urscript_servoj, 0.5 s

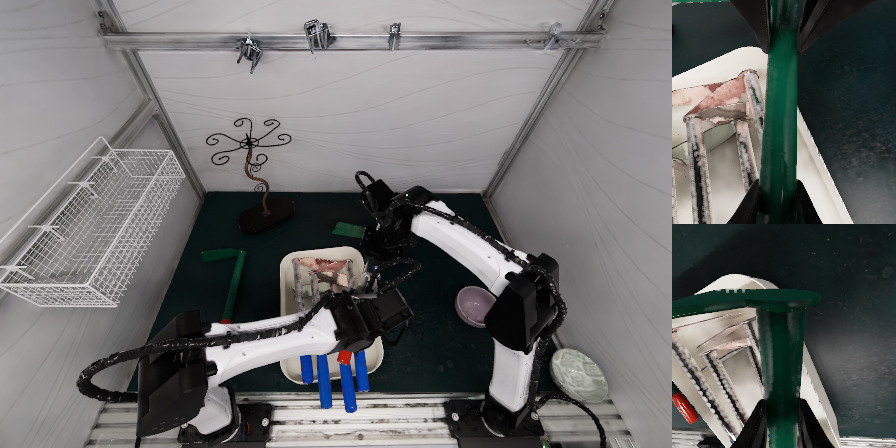R joints 35 114 108 -72 -7 54, 339 -42 174, 10 22 -97, -29 -93 -24, 23. L joints -68 94 68 -38 -36 -38, 234 -5 158, 69 -10 -72, -30 -94 -15, 23. Camera -58 61 794, 64 -1 -77, -2 -100 0
servoj([0.6162, 1.9859, 1.8884, -1.2586, -0.1265, 0.9370]) # right
rq_move(193) # right
servoj([-1.1853, 1.6389, 1.1883, -0.6692, -0.6357, -0.6691]) # left
rq_move(194) # left

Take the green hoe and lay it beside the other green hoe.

servoj([0.5601, 1.9250, 1.9531, -1.3865, -0.1295, 0.8271]) # right
rq_move(151) # right
servoj([-1.1859, 1.6324, 1.1813, -0.6648, -0.6328, -0.6720]) # left
rq_move(234) # left
